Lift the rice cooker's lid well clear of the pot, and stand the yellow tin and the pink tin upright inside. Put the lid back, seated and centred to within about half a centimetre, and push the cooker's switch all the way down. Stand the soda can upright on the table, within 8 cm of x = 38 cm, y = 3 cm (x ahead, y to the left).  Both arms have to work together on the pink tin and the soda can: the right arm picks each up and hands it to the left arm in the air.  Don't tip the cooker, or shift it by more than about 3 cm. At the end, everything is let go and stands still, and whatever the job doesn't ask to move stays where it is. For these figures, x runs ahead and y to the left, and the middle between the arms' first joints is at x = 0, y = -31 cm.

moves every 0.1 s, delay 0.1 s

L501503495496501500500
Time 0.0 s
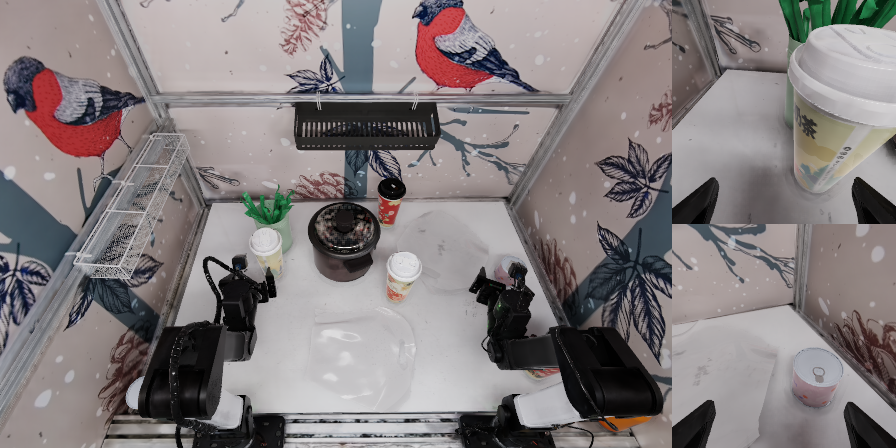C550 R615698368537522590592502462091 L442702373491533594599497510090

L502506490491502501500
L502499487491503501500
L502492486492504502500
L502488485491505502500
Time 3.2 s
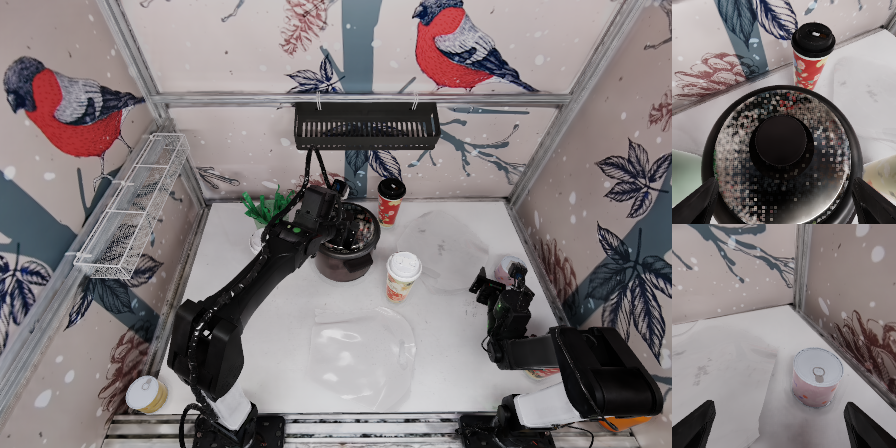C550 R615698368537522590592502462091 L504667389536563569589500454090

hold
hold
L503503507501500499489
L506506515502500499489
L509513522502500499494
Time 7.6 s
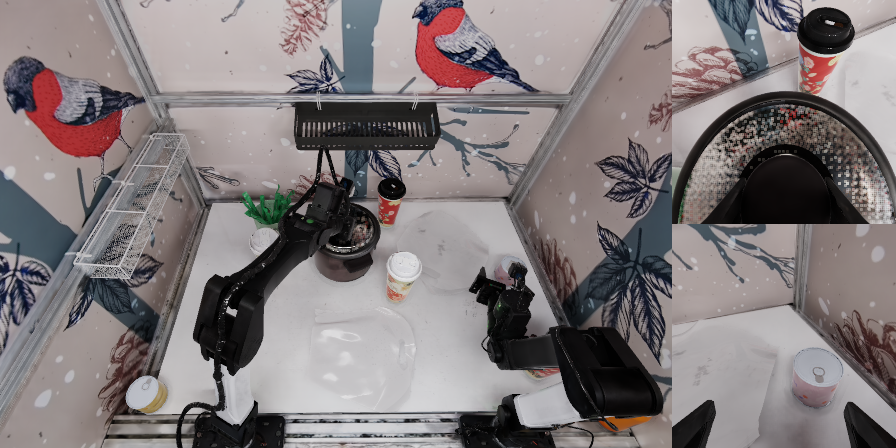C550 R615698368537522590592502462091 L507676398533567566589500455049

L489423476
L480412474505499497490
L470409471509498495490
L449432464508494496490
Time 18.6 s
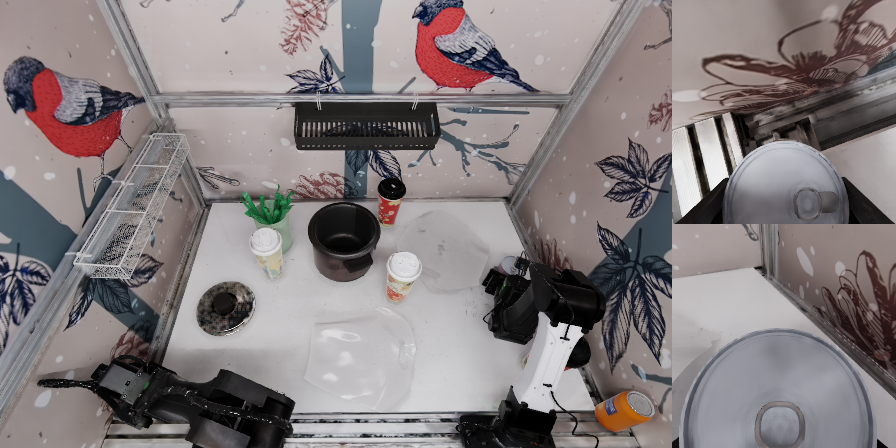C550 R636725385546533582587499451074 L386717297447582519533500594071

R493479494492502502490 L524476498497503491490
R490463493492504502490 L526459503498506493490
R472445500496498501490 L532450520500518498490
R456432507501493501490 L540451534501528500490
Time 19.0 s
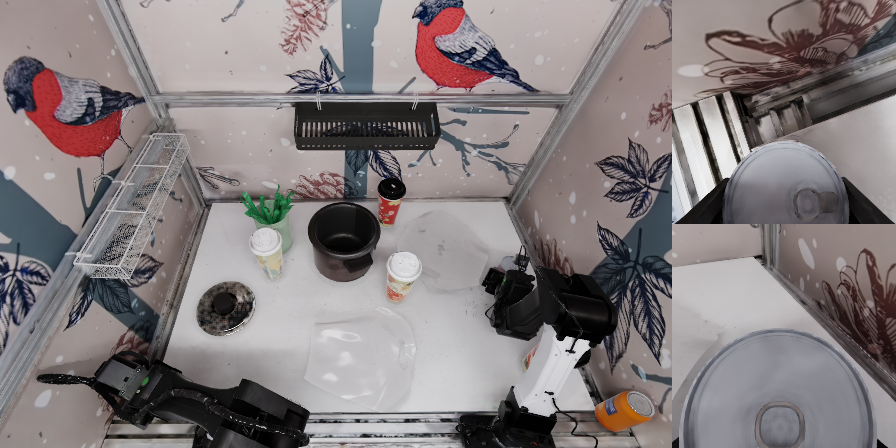C550 R634720382546541579587496451074 L393710297453586519536500593071

R441434505501483502490 L551463543500538499490
R434441501500476503490 L556470546500543498490
R432445495500470503490 L555472545501545499490
R428447492500464503490 L552471545502546500490
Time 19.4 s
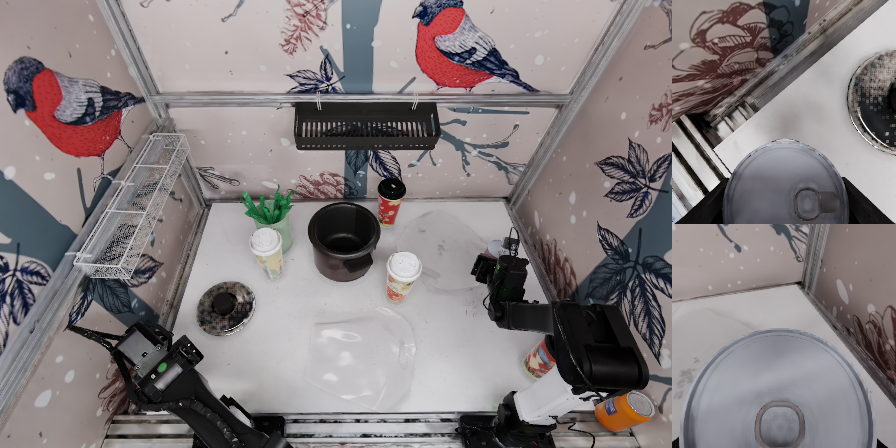C550 R615701383530541586595498468074 L408698311463585536570500572071

R423448487501459503490 L551468546504546501490
R421446484502456503490 L551466548506546502490
R419445479503454503490 L553466551507545501490
R419443475505452503490 L555466552508543501490
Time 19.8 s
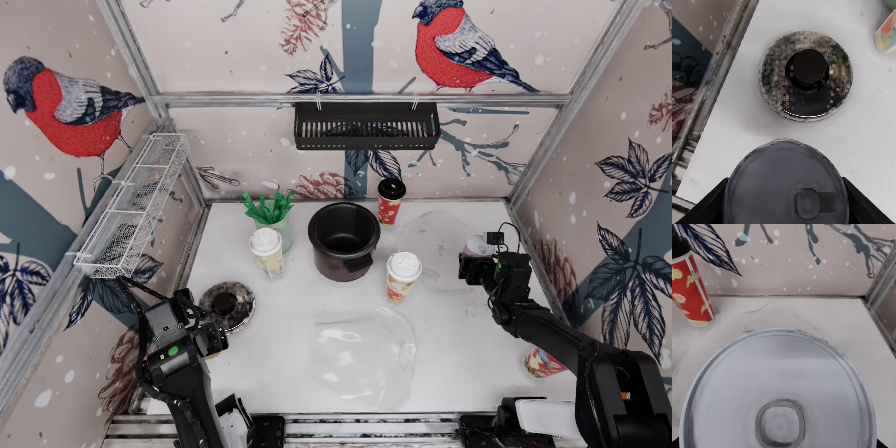C550 R595690378496543590600501504074 L425692325485586550596500529071

R419444469506451503490 L557465553509539500490
R419445464506449503490 L557463555510536500490
R419448458506448503490 L557460557512531499490
R420449453507447504490 L557459558513527498490
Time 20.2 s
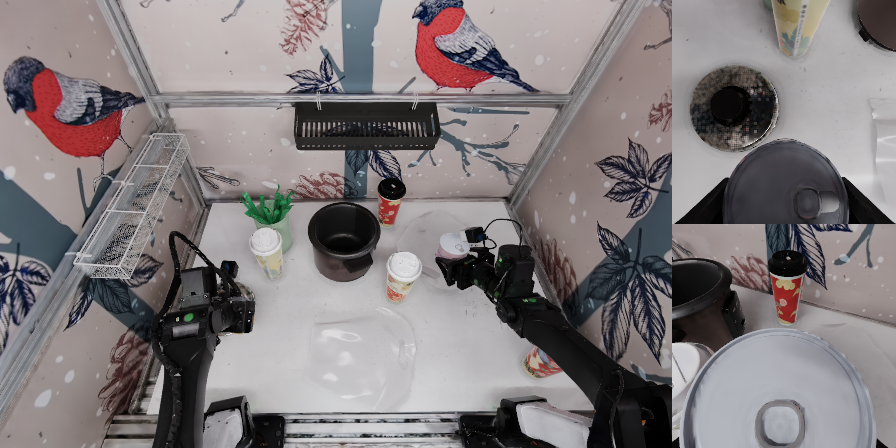C550 R572679371455543579588504548074 L444686338508586550599498487071

R422454448507446504490 L559459558514521497490
R425457444507446505490 L560460558514517497490
R427463442507446505490 L561461558513512496490
R430469440505447506490 L559462558513507496490
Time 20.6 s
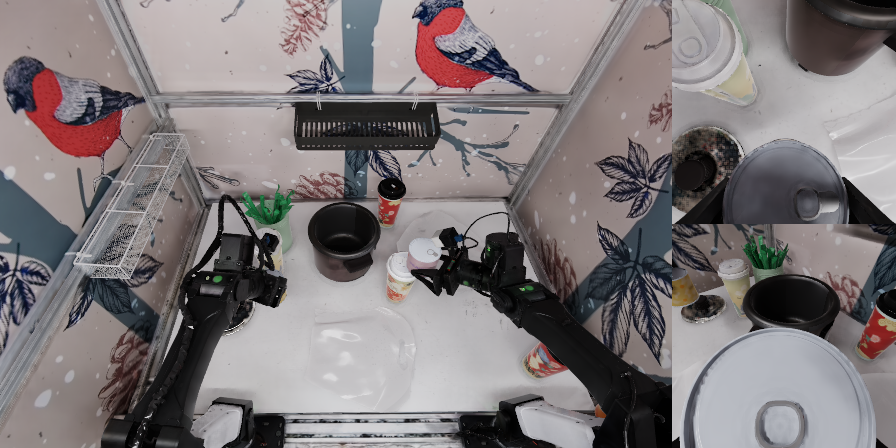C550 R549669359422539548554504584074 L464680353523584550592498461071

R436473442504451506490 L557462558513502496490
R442473446504455507490 L557463558513499495490
R455473457504465507490 L557465559511497496490
R466474466503473507490 L557467559510496496490
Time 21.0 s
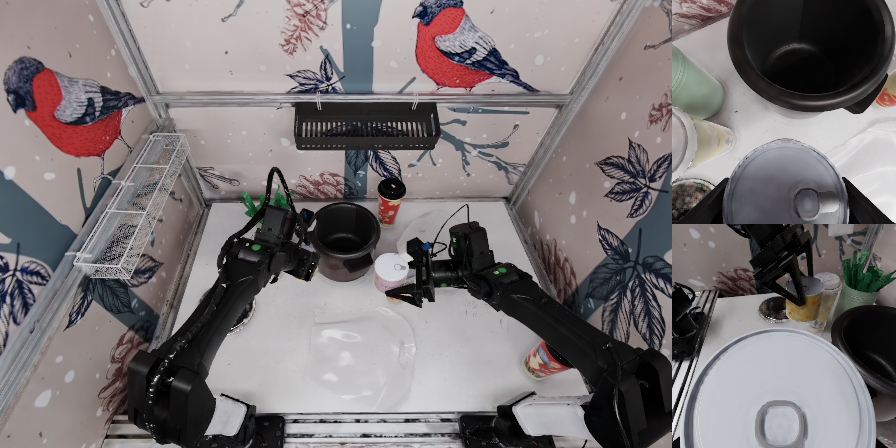C550 R528666345408537509511504599074 L484674367527581552589500454071

R482477476502483506490 L551474562507497497490
R492478483502489506490 L545482563504498498490
R497480487502492506490 L537492565503498498490
R498480489501493506490 L531501565502498499490
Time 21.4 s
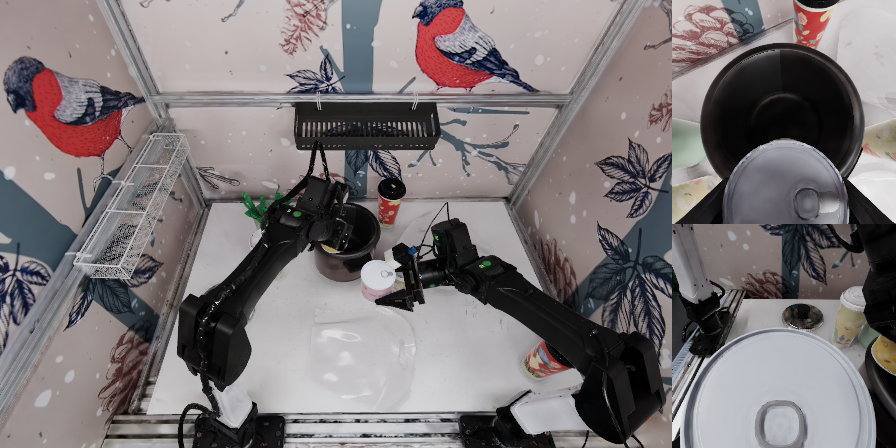C550 R522665340407536497498503600074 L502670386529579554588500453071

R498480490501493505490 L522515549
R498480490501494505490 L516523535500498500490
R498482492501495505490 L508525519498499500490
R499488493500496504490 L507518517500499500490
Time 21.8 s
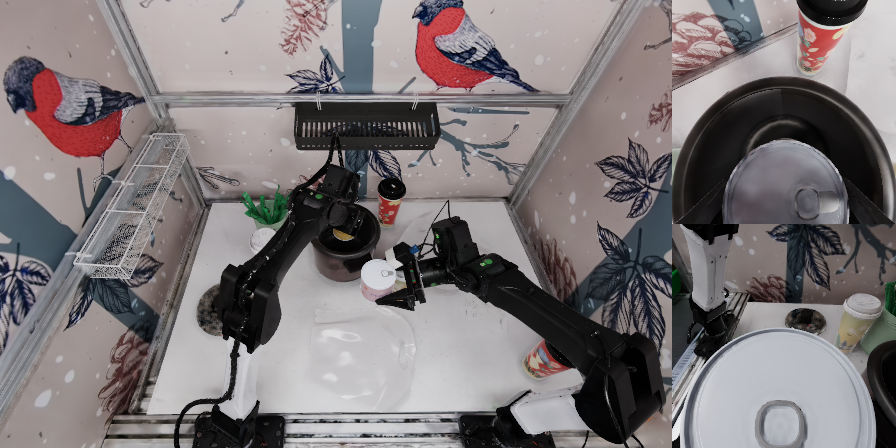C550 R522663339406534494494502600074 L509679400527582551589500454071

R500493495500498502490 L506504514
R500494497 L505493512504499498490
R500496499 L505487512505499497490
R500497499 L504486512506499497490
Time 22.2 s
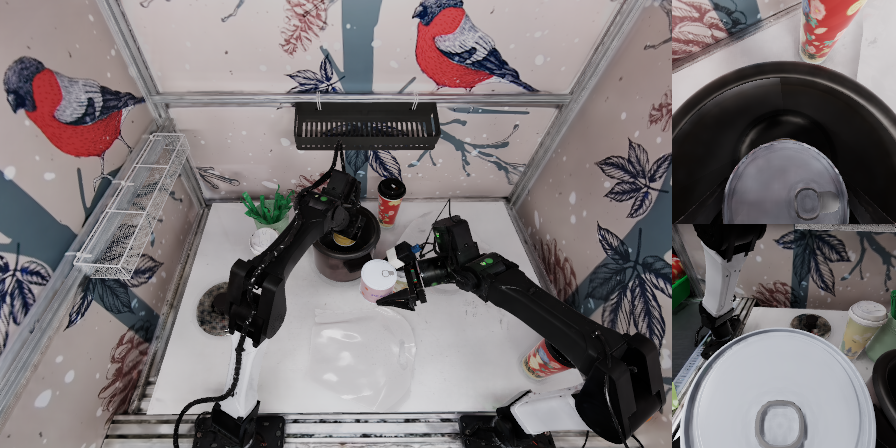C550 R522661338406532491492503600074 L509685400525584548589500454071

R500497499 L504488511505499497490
R500497499 L504490510505499497490
L504490510505500497490
L504492508504500498490
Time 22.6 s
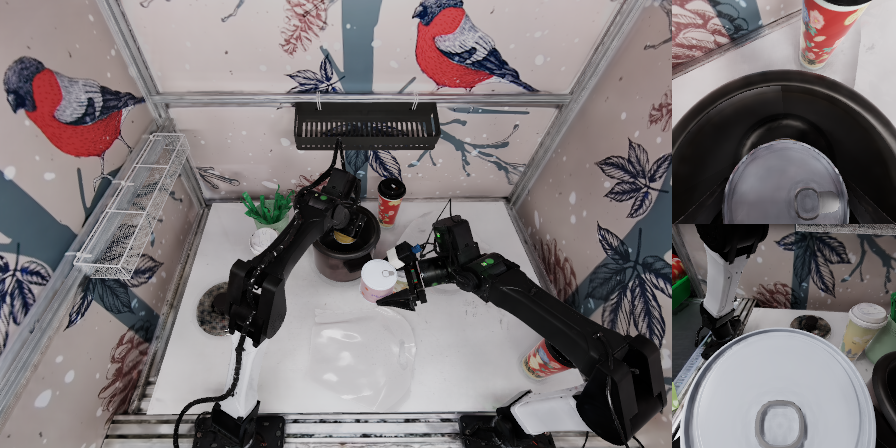C550 R522660338406532491491502600074 L509684401525583550589500454071

L503495506
R500501502 L501498504
R500501502 L500501501
R500501502 L500502500
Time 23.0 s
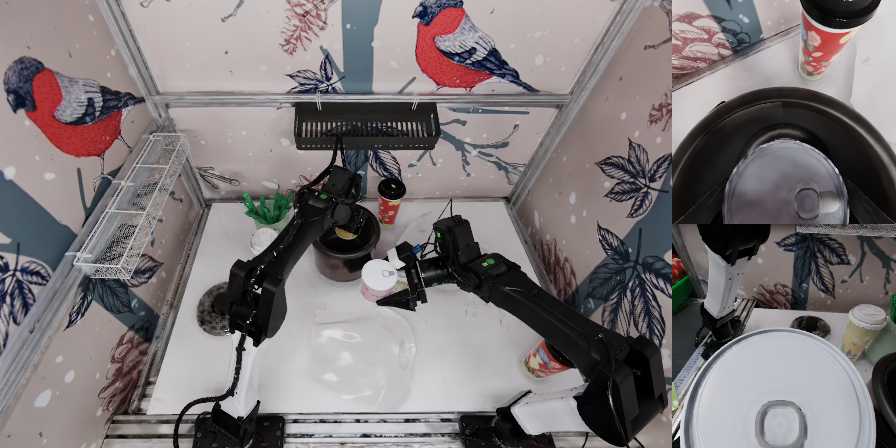C550 R522660338406532491491502600074 L510681403527581553589500454071

L500502499
hold
hold
hold
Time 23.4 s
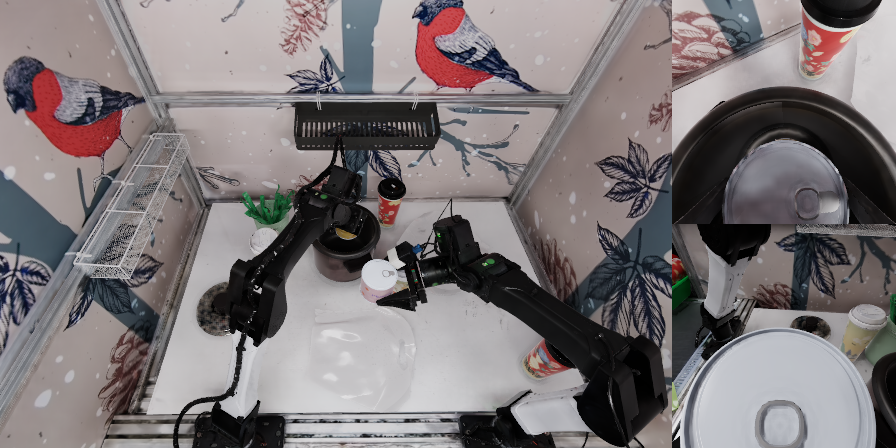C550 R522660338406532491491502600074 L511682403527581552589500454071

hold
R500502501
R500502501
R500502501
hold
L501508503
L502516507
L504528510
L505539511
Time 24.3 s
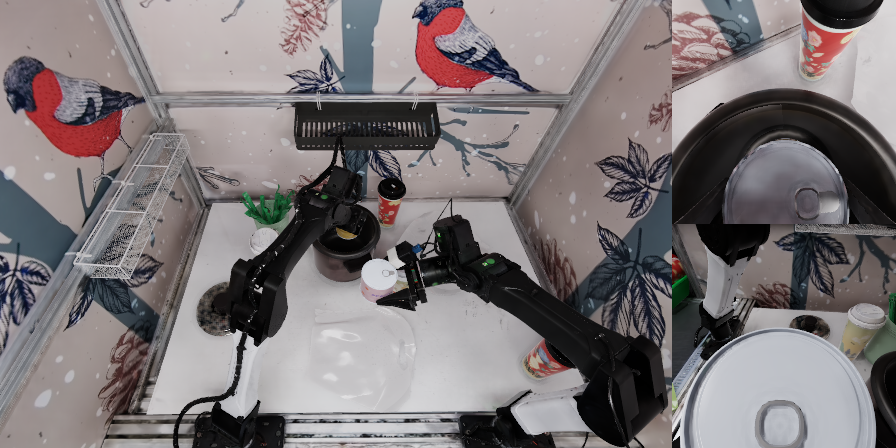C550 R522660338406532492492502600074 L511683404527581553589500454071

L503545508
L502546506
L500542502
L499539500500500500490
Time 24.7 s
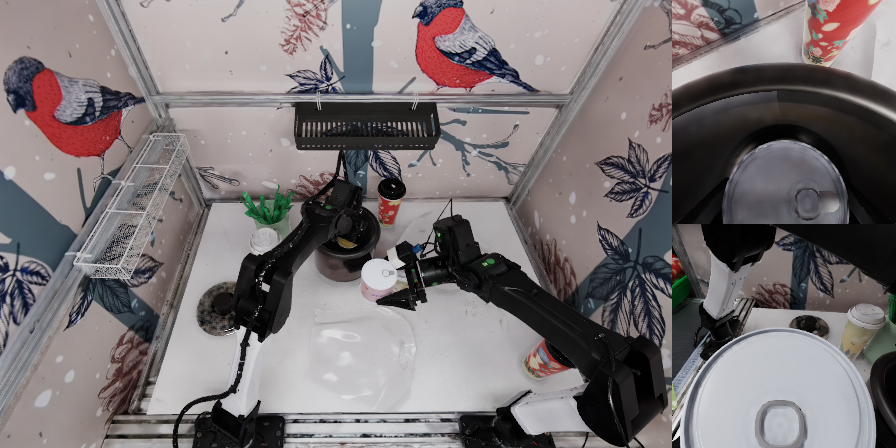C550 R522660338406532492492502600074 L512697405526583550589500454071

L498531500
L499523501500499500490
L499513502
L499507502
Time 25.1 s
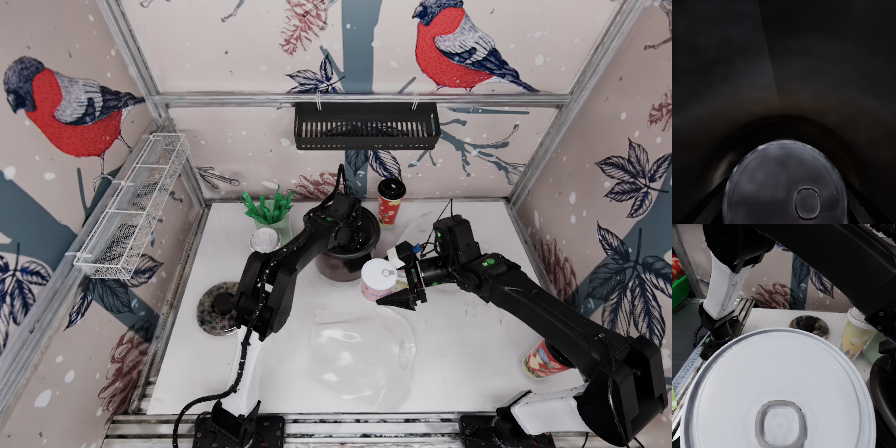C550 R522660338406532492492501600074 L511707404525583549589500454071

L499505500
L498505499
L498506498
L498506498
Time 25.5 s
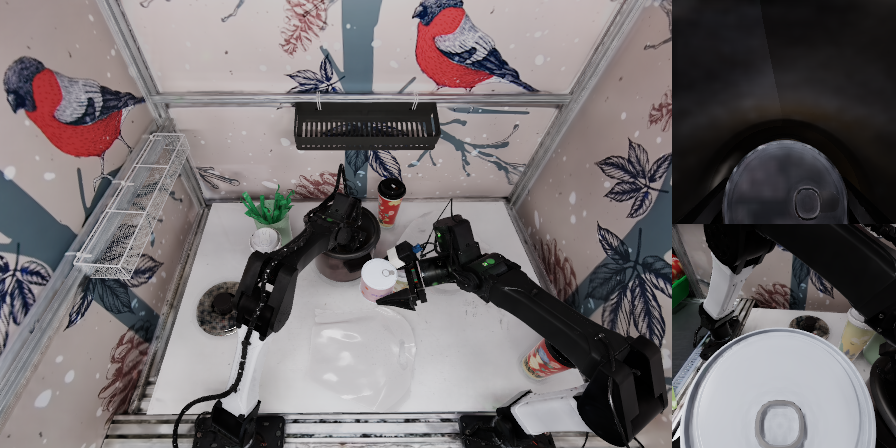C550 R522660338406532492492501600074 L511707405526583550589500454071

L498506498
L499504499
L499502500
L499502500
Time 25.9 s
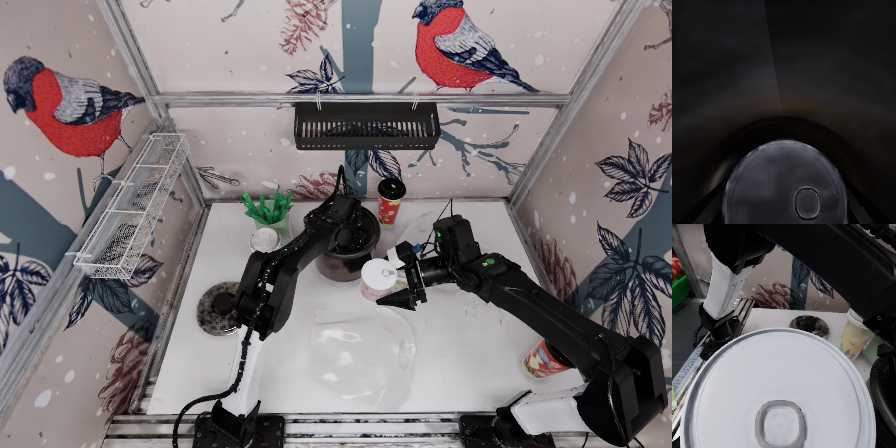C550 R522660338406532492492502600074 L511708405525583550589500455071

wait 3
L499502499
L499502499
L499502499
L499502499
L499501499
L499501499
L499501499
L499501499
L499501499
hold
L499501499
L499501499
L499501499499500500514
L499501499499500500509
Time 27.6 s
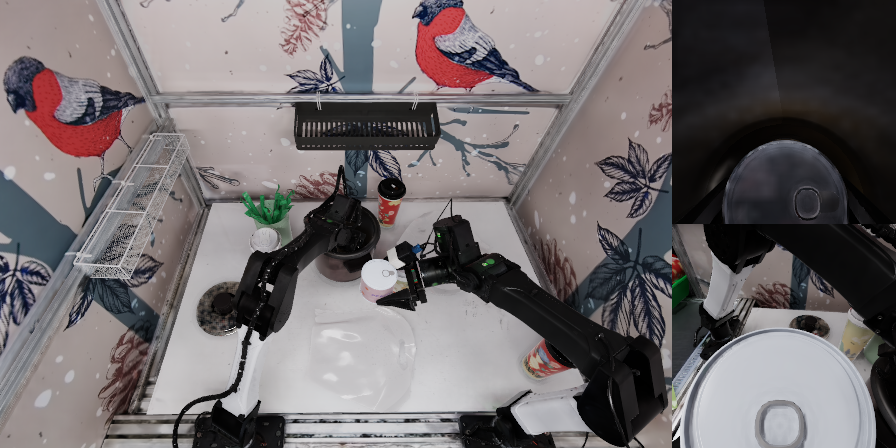C550 R522660338406532492492502600074 L511708405525583550589500455071

L499501499499500500508
hold
L500501498
hold
L499495495498501501500
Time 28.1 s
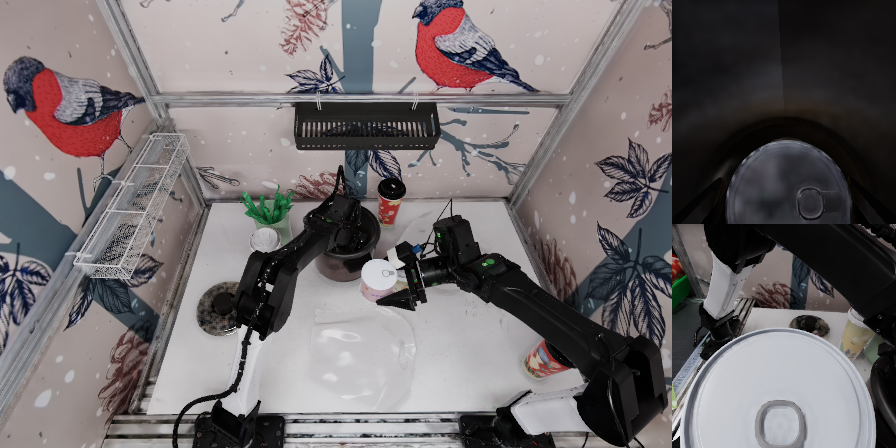C550 R522660338406532492492502600074 L511708405525583550589500455080

L497489491495501502500
L498473494496501502500
L500456499
L500444499501501500500
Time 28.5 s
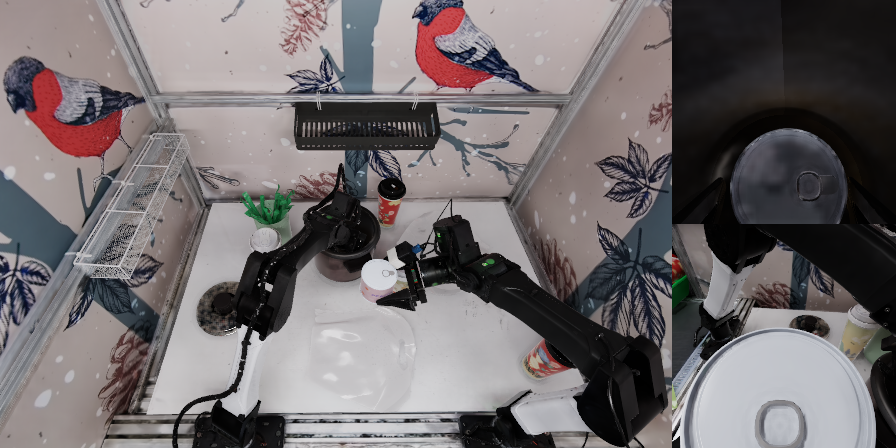C550 R522660338406532492492502600074 L510705404523585547589500455080

L498441494502501499500
L496441484501503499500
L496432477502506498500
L498416466505514496500
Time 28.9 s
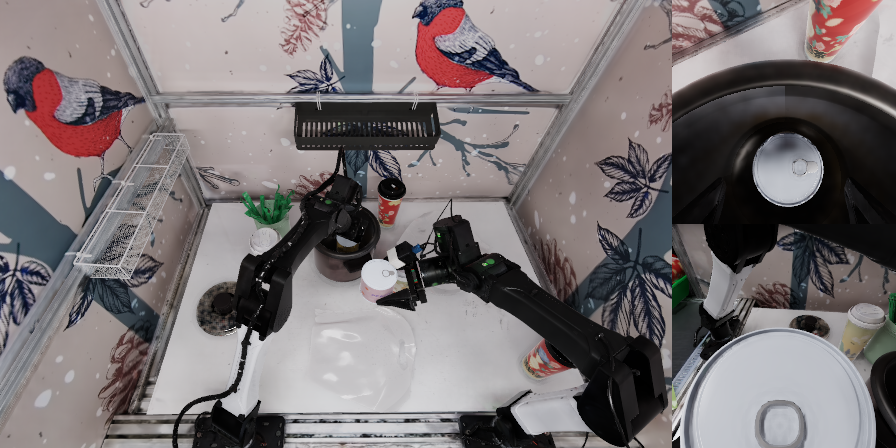C550 R522660338406532492492502600074 L510692404524585547589500455080

L499406457508521494500
L499407446509526493500
L499414440508529492500
L500426434507531492500
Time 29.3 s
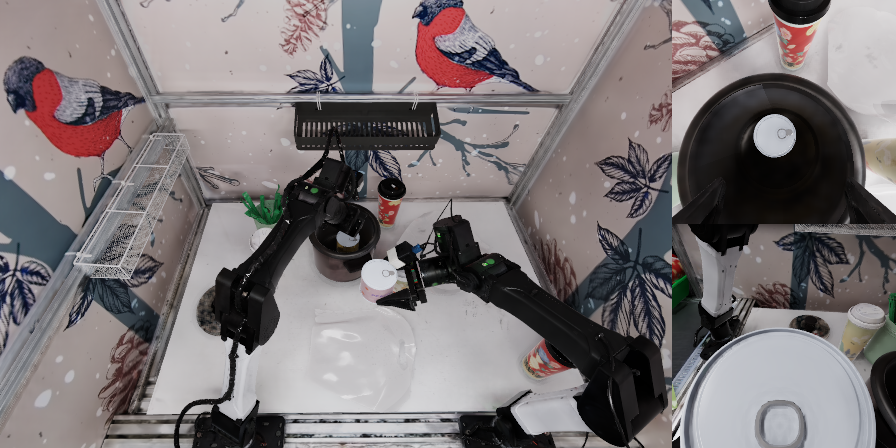C550 R522660338406532492492502600074 L509668393535581546581499441080

L501438429506532492500
L502447424506533491500
L503450421506533490500
L507456418507535489500
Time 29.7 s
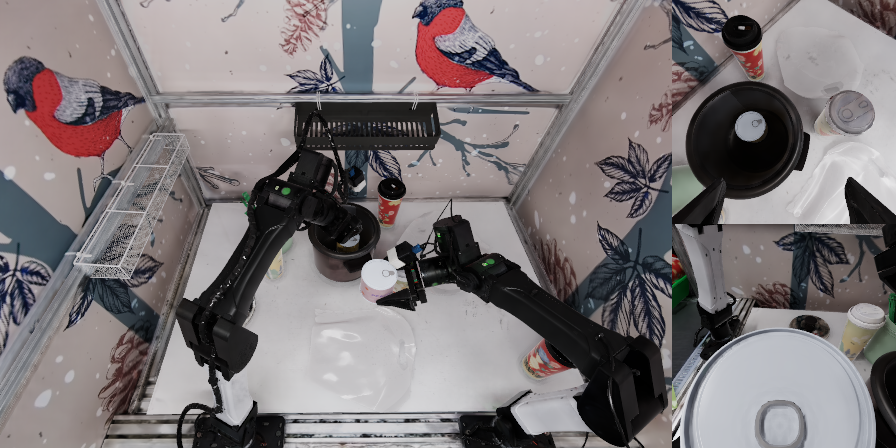C550 R522660338406532492492502600074 L508650374553575539561497421080

L510460416509538489500
L514478419508538490500
L518492424507537491500
L517504439504531494500
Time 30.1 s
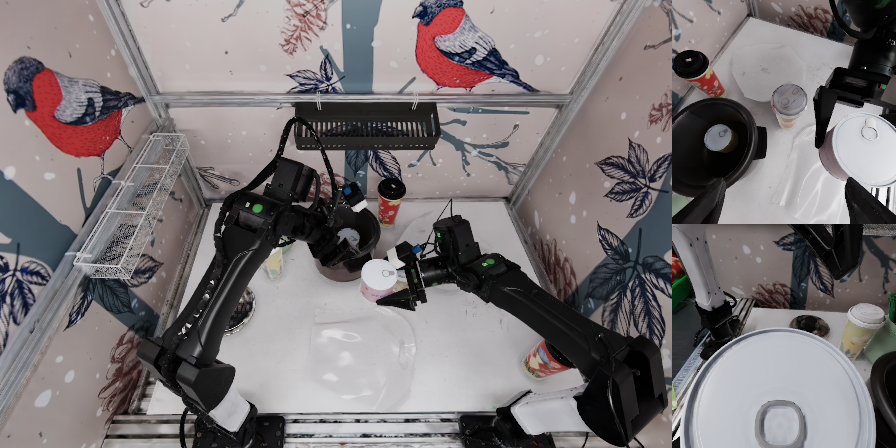C550 R522660338406532492492502600074 L509641352569568524534498406080

L515506454502524495500
L510500471502516496500
L506495480503510496500
L504490485503507495500
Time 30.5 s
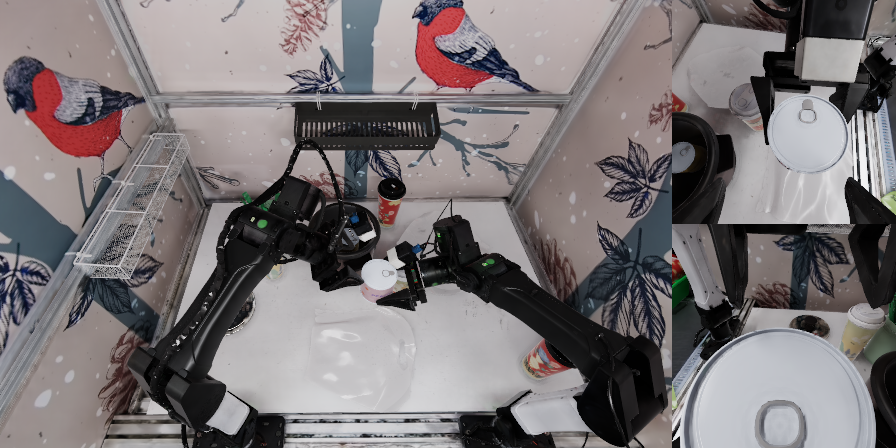C550 R522660338406532492492502600074 L512645341574567510516497401080

L503490486503506496500
L503489487503505496500
L503489488503505496500
L502490489502504496500
